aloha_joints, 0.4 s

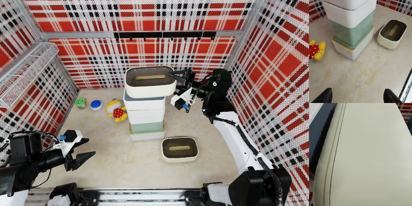R joints 4 81 72 10 -61 -90, 372 -131 426, 42 91 3, -5 -1 100, 70. L joints 12 35 50 -67 52 45, 159 202 265, 53 -69 -49, -79 -61 -1, 62. Camera -53 -65 795, 64 0 -77, -1 -100 -1
[0.214, 0.604, 0.875, -1.167, 0.900, 0.786, 0.65, 0.075, 1.410, 1.263, 0.175, -1.067, -1.578, 0.74]

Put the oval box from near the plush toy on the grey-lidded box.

[0.214, 0.604, 0.875, -1.167, 0.900, 0.784, 0.66, 0.083, 1.423, 1.238, 0.173, -1.050, -1.571, 0.69]
